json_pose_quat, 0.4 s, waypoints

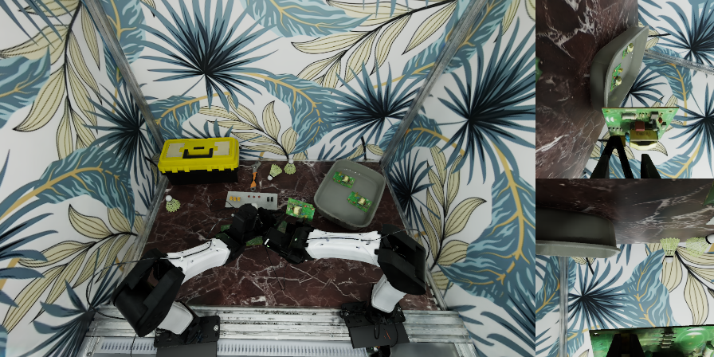R 292 -112 148, 82 -40 -42, 42 91 -4, 7. L 304 -23 175, 50 -80 -34, 39 -14 91, 22. Camera -93 67 887, 63 -6 -78, -9 -100 1
{"right": {"position": [0.292, -0.112, 0.148], "rotation": [0.524, 0.169, 0.824, -0.134], "gripper": 0.007}, "left": {"position": [0.304, -0.023, 0.175], "rotation": [0.567, 0.752, 0.325, 0.086], "gripper": 0.022}}

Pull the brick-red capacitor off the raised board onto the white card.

{"right": {"position": [0.292, -0.113, 0.152], "rotation": [0.532, 0.172, 0.818, -0.137], "gripper": 0.000}, "left": {"position": [0.308, -0.030, 0.184], "rotation": [0.580, 0.746, 0.315, 0.089]}}
